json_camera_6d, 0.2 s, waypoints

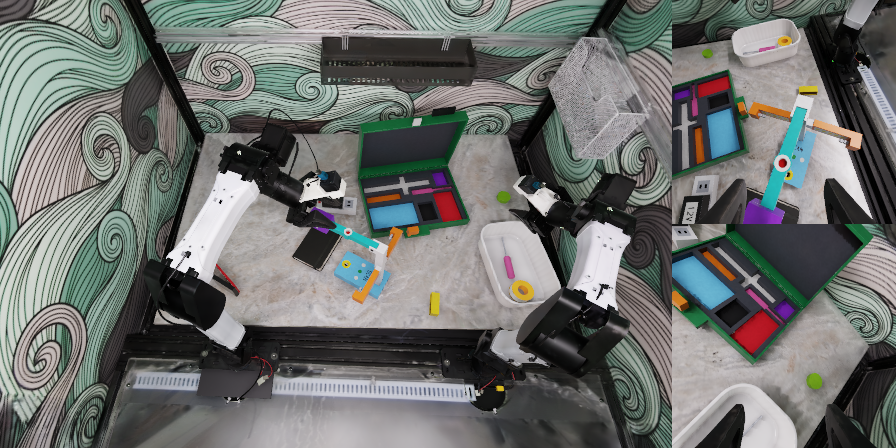R 449 -52 860, -35 -31 89, 63 -78 -2, 56. L -7 -22 772, 79 40 47, -18 88 -45, 52. Camera 956, -1 -51 -86
{"right": {"position": [0.449, -0.052, 0.860], "rotation": [-0.692, -0.552, -0.465, 0.632, -0.775, -0.019], "gripper": 0.056}, "left": {"position": [-0.007, -0.022, 0.772], "rotation": [0.585, -0.271, -0.764, -0.175, 0.878, -0.446], "gripper": 0.052}}

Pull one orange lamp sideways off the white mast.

{"right": {"position": [0.423, -0.067, 0.847], "rotation": [-0.731, -0.371, -0.572, 0.519, -0.847, -0.115], "gripper": 0.055}, "left": {"position": [0.024, 0.000, 0.778], "rotation": [0.548, -0.226, -0.805, -0.328, 0.827, -0.456], "gripper": 0.052}}
